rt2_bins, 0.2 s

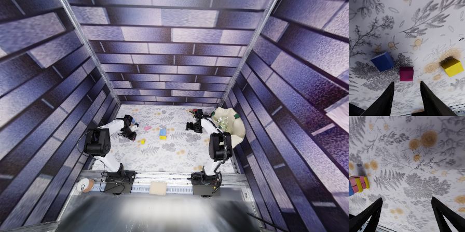R 356 -222 99, 19 26 -95, -5 -96 -27, 93. L 292 304 40, -2 0 -100, -40 -92 0, 52. Camera -126 -69 894, 63 0 -78, 2 -100 2

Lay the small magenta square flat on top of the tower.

0 128 128 128 128 128 128 0 128 128 125 128 128 128 113
